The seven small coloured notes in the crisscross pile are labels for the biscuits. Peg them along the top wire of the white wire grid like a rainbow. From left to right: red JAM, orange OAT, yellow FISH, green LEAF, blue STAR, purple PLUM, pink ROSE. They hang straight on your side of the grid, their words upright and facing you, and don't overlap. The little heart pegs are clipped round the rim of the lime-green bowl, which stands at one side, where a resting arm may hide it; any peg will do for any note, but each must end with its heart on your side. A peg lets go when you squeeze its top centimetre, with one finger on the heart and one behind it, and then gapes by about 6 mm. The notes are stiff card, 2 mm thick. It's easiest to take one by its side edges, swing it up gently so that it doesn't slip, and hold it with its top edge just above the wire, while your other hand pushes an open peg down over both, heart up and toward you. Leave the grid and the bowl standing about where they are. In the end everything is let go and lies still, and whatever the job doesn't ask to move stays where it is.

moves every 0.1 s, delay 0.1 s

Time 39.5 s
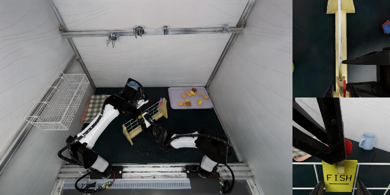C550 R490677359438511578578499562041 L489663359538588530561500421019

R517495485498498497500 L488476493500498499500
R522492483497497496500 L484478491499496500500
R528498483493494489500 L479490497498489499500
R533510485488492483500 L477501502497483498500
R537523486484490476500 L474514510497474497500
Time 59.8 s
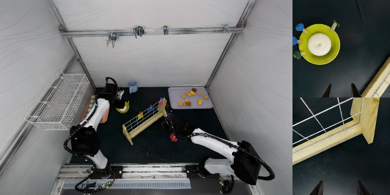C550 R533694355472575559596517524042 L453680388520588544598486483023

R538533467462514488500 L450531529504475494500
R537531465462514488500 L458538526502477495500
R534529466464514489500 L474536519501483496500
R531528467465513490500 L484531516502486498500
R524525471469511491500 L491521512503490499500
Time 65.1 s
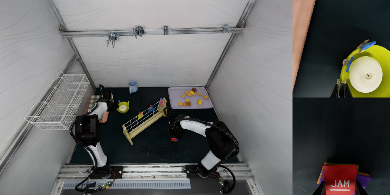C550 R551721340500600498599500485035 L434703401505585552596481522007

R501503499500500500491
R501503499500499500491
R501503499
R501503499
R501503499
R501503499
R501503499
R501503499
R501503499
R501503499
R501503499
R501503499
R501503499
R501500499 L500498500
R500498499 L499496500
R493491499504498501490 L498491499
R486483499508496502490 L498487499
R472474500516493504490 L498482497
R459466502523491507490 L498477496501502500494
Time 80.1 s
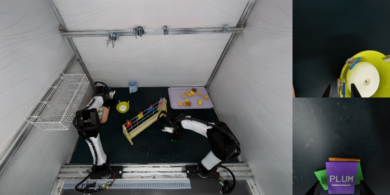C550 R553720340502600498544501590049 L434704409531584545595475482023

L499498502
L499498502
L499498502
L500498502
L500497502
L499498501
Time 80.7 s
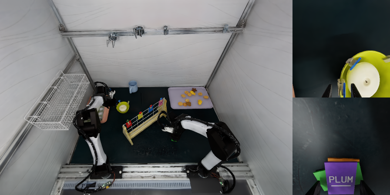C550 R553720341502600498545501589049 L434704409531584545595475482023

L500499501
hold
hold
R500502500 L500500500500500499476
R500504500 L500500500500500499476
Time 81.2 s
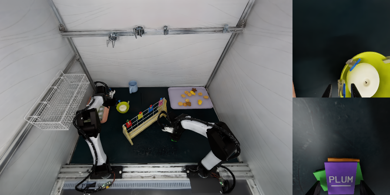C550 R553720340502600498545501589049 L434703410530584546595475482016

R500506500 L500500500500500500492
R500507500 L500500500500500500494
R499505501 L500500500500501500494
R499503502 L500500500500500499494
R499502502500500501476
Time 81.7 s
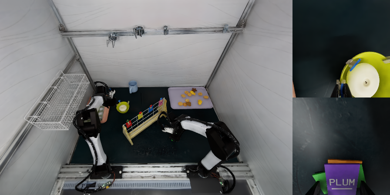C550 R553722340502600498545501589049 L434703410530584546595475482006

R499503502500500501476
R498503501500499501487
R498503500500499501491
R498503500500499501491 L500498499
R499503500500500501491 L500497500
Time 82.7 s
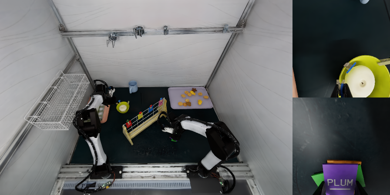C550 R553722340502600498545501589035 L435699412531583547595475481006

R480465520515505519490 L521471487499507502494
R475458526519507525490 L539462480500511503494
R471457529520508527490 L554449476503515505494
R469459530521509529490 L562437473505517506494
R467458531522509530490 L562433472507517507494
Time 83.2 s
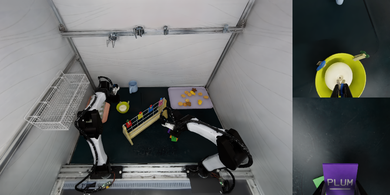C550 R546711348478596519552495585035 L451687407536583542592476468006

R467455533523509531490 L559438472506516507494
R465451536524509532490 L557447469505515508494
R465448539525509532490 L559455468504515508494
R465445539526509533490 L560459466505515507494
R465442539527509534490 L561461467506516507494
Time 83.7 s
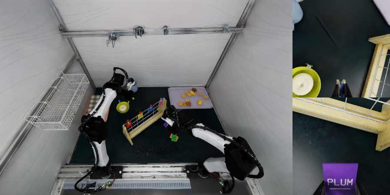C550 R538704357457581541562494578035 L477669400542582540583484447006

R465438539528509535490 L560463468507515506494
R465433539529509535490 L559467471507515506494
R464430539530509535490 L558476474505514507494
R467433538528509534490 L549492478501511509494
R472437536527509532490 L540503479499509511494
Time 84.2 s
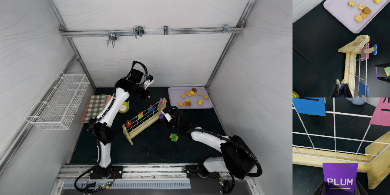C550 R527692368440550563571497570035 L507652389550577539568493427006

R478440531525509529490 L523514481497505512494
R481442526523508526490 L511518483496503512494
R487448519519506521490 L499517488496500510494
R492455514515505516490 L496512493498499508494
R496460510512504513490 L494507496499499506494
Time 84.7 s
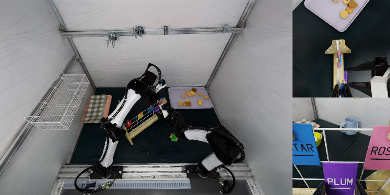C550 R520685378437523574577501564035 L520655382547582532561496421006

R496465507509502510490 L495505499500499505494
R497469505508502508490 L495504500500499504494
R497472504507501507490 L496504500500499503494
R497473504506501506490 L496504499500499503494
R497474504506501506490 L495503499500499503494
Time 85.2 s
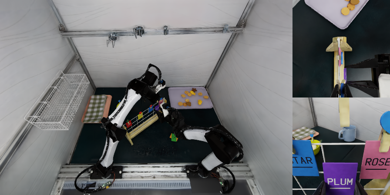C550 R519681379438517576578502563035 L519655382545583532562497421006

R497476503506501505490 L496503499
R498481502505501504490 L497503499
R499487500503501503490 L498502499
R500492500 L499501499
R500495500
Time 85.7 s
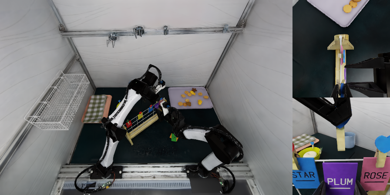C550 R518677380438511578578503562035 L518656382542585532562499422006

R500496500
R500497499
hold
hold
L500498500
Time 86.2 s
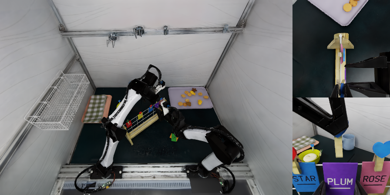C550 R518675380438509578578503562036 L518657382542585532562499422006

R500502500
R500502500
R500502500
R500502500
R500502500
R500502500
L500498500
R500502500 L500497500
L500496500
L500496500
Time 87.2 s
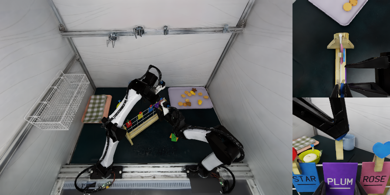C550 R518675380438509578578503562036 L518657382542585532562499422006

L500496500
R500503500500499499490 L500496499
R500504499500499498490 L500496499
R500504499501499497490 L500496498
R500505499501499496490 L500496498
R500505499501499496490 L500497498
R500505499500499496490 L501499498
R500504499
R500504500 L501502499
L500502499
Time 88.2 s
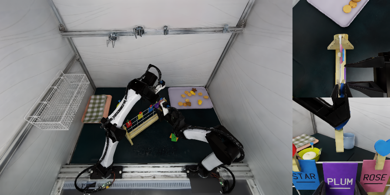C550 R518676380438511578578501562036 L518656381543584533562499422006

hold
hold
hold
hold
hold
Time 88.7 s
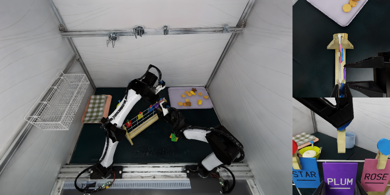C550 R518676380438512577578500563036 L518656381542585532562499422006

R499499501
R498499503
R498499504
R497499505
R498502504
R498505503
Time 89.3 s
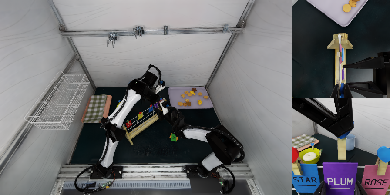C550 R518674380437510577578500563036 L518656381542585532562499422006

R499507502
R499508501
R499508501 L500502500
R499508501 L500504500
R499507501 L501506501
R500505501 L501505502
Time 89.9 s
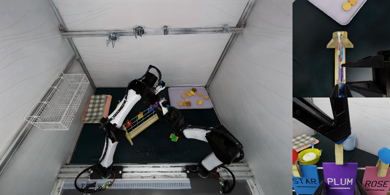C550 R517675381437511577578500563036 L517657381542585531562499422006

R500502501 L502504503
L502503503
L503501503
L502501503
L502500503
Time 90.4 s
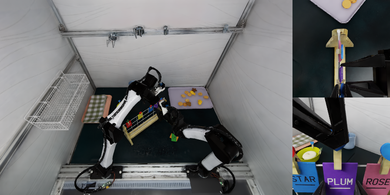C550 R517676381437512577578500563036 L517660381542585531562498422006

L502499502
L502499502
L501499501
hold
hold
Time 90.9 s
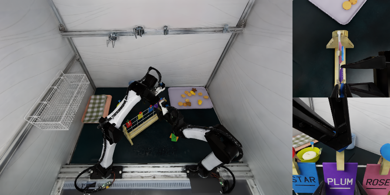C550 R517676381437512577578500563036 L518660381542585532562499422006

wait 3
L500500501
L499500501
L499499502
L498499503
L499500502
R500501500 L500502501
R500502500 L500506501
L500510501
L500509500
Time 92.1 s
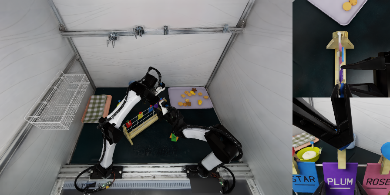C550 R517676381437512577578500563036 L518660381542585532562499422006

L501507500
L501507501
L501507501
L501507501
L501507501
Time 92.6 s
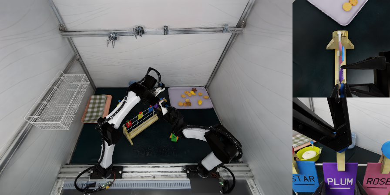C550 R517676381437512577578500563036 L518661381543584533562499422006

L501507501
L501507501
L501507500
L501507500
L500506500
L500505499
L500504499
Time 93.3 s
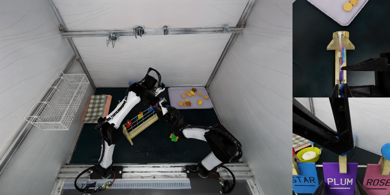C550 R517676381437511577578500563036 L518661381543584533562499422006

R501502500 L500504499
R501503499 L500504499
R501503499 L500504499
R500503499 L500504499
R501503499 L500503499
R501502500 L500502499
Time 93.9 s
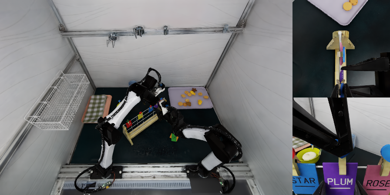C550 R517676381437511577578500563036 L518662381543584533562499422006

L500502499
hold
hold
hold
L500500500500500500514
L500500500500500500514
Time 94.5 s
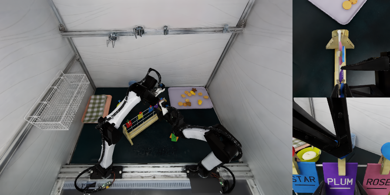C550 R517676381437511577578500563036 L518662381543584532562499421007

L499500500500500500511
L500497502
L501495503
L501495502
R500501500500500500514 L501495503
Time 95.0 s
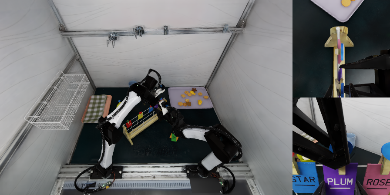C550 R517676381437511577578500563036 L518664380542586530562498421019

R500501500500500500506 L501495503
R500500500 L500495503
L500495502
L500496501
L500496501
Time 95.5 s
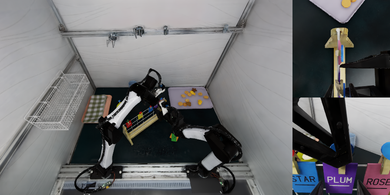C550 R517676381437511577578500563042 L518663381542585531561498421019

L499497500
R501500498 L498495499
R502500496 L497493498
R506500491 L493485495
R510498487 L489478492
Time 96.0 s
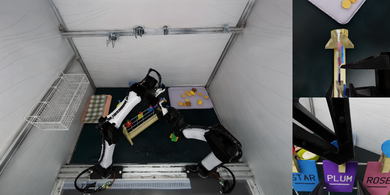C550 R517677380437512577578500563042 L518663381543585531561498421019

R515497482497503500500 L483475491501497501500
R518495479494505500500 L477478491500495502500
R520503478486508498500 L469489497500488503500
R523514478478512496500 L463495504502482503500
R523527476471514493500 L458508513504473504500
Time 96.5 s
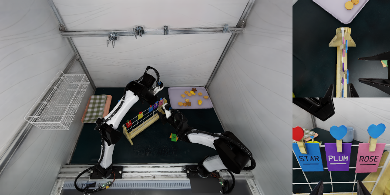C550 R524677373441520578580504559042 L512657380539585535566501425019

R526536475467516491500 L457518523506467505500
R527537475465517490500 L458524531507463505500
R528533475465518490500 L458525536509461505500
R529531473466519490500 L456523537510460504500
R530531471466519490500 L455520536511460504500
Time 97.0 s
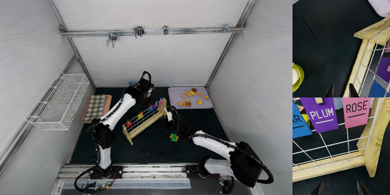C550 R531688364456553572589515543042 L499668387517586548587510451019

R531531469466519490500 L454519535512460504500
R532530469466519490500 L453522534511459505505
R531531468466518489504 L453530533509459507505
R531532467465518489500 L452538533507459508500
R530531465465517489500 L452540530506459508500
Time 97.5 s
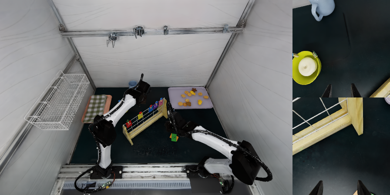C550 R540698355476583551597517518044 L485677399488580559598518496023

R530528465466517490500 L452535529508460508500
R527527466467516490500 L456528526509463507500
R525527468468516491500 L459526520508465507500
R519524473472514492500 L466526512506472507500
R514522478476512493500 L472527506504477507500
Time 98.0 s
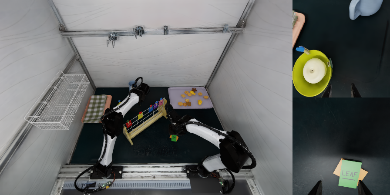C550 R549710345494598517600507493045 L472691411460575553590522538023

R508515484483508495500 L478521500502483507500
R505509489488506497500 L483515499501488506500
R503502493493504498500 L486508498501492505500
R503498495496502498500 L487504497500494505500
R502497496497501498500 L488503497499495505500
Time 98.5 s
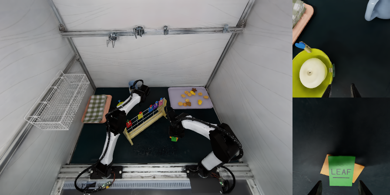C550 R551716341499600500599501484045 L468698413451572549583523551023

R503497496498501498500 L489503497499496505500
R503497497498501498500 L489504497498496505500
R503497497498501498500 L489505497498496505500
R503498497 L490505497498497504500
R502499498 L493503497498498503500
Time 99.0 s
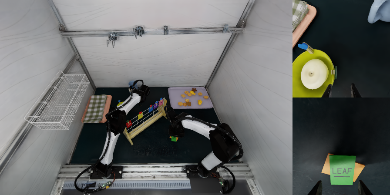C550 R551716341499600499599501484045 L467698413448571548581523553023

R502500498 L496501498
L499501498
hold
hold
hold
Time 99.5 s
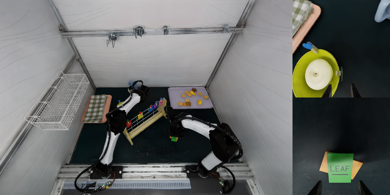C550 R551716340500600498599500483045 L465698412446570546580526554023

R500503501 L499503501500500501500
R500506501 L497506502499499502500
R501511501501501500505 L493510504499498503500
R501516500500502499505 L490514506498498504500
R502517499 L488512506499498504500
R502515498 L489508506
R502510499 L493503506
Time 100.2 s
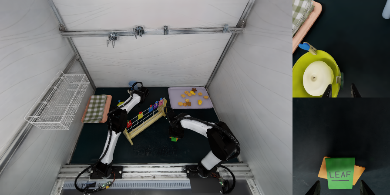C550 R551719340500600497598499482049 L462703413442569543577531555023

R502506499 L496501505
R502505499 L498502503
R503505498 L499502502
R503505498 L499502501
R503505498 L499502500
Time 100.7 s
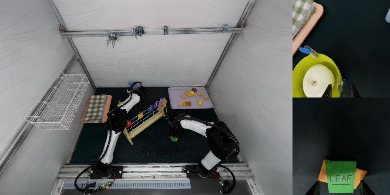C550 R551720340500600498598500481049 L461703414441568543577530556023

R502503499 L499503500
L499503500
L499503499
L499502499
hold
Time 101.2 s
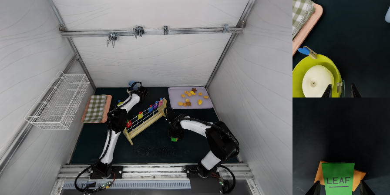C550 R552721340501600498598499481049 L461704415441568544577531556023

hold
hold
hold
L500499500500500500476
R499500500 L500499500500500500476
L500499500500500500492
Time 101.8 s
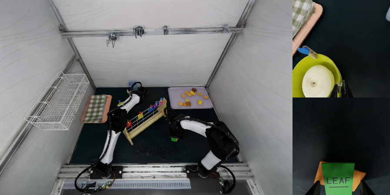C550 R552721340501600498598499481049 L461704414441568543577531555008

R498500500 L500499500500500500493
L500499500500500500493
L500499500500500500493
R499501501
R499503501
R499505501
R499506501
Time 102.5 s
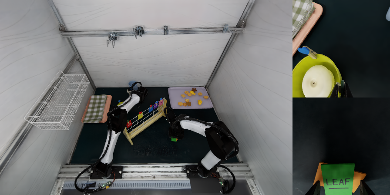C550 R552722340501600497598499481049 L461704414441568543577531555007

R499504501 L501498501
R499503501 L501496501
R499503501501500501476 L502491502
R499504501501500501476 L503486503
R501504499500500500487 L504481503
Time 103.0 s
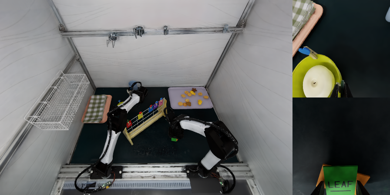C550 R551722341500600498598500481037 L461703415441568544577531556007

R502504497499500499491 L505480501499501500493
R502504497499500499491 L508476494498506499493
R502504497499500499491 L512471488497512498493
R502501498 L519458478497521496493
R502498498 L525438473500527491493
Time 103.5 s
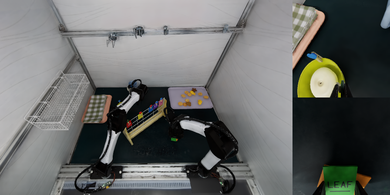C550 R551722341500600499598500481035 L461697414442569544579534551007

R497491500504498500490 L534422472504533488493
R493484502507496501490 L539419473505537486493
R483474507516493503490 L540430472503539487493
R473465512523490507490 L540442471500540488493
R465458518530487509490 L541455468499541489493
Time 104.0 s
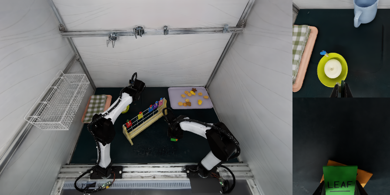C550 R549720340500600505599501486035 L468670402470573562595524519007

R462456523533487511490 L542463465499542489493
R460457526535487511490 L543471462499542488493
R460456528536486511490 L545474462500543487493
R458454529537485511490 L546476461501543486493
R456450530538485512490 L547477460502543486493
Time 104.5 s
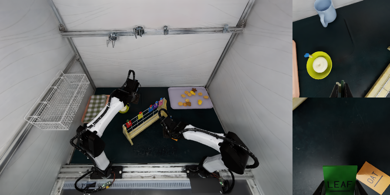C550 R537709345487592538599512506035 L478660389506577564596514475007

R454447530539485513490 L546476460502542486493
R453443530540485514490 L546475460503541486493
R452440530541484514490 L543480462503537486493
R452436529542484515490 L541486463502533487493
R451432528542484516490 L537492468503526489493
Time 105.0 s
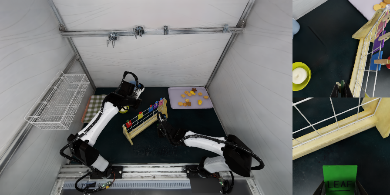C550 R523700352469570565594513531035 L489656376538576552578503438007

R450431527542483516490 L534494474504521490493
R451433525541484516490 L527493480504515491493
R453435522540484515490 L522488486505511491493
R459437519536485515490 L517484491505508491493
R464438517532486515490 L514482493505506492493
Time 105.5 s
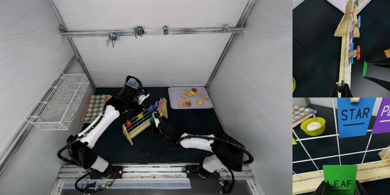C550 R509690361450537578585505552035 L496660369548576543567499426007

R474445512525489513490 L513482494505506492493
R481451509520491512490 L512482493504506492493
R485456505515493510490 L512483493504506492493
R488461502512494509490 L511483493504505493493
R490466501510496508490 L510485494504505494493
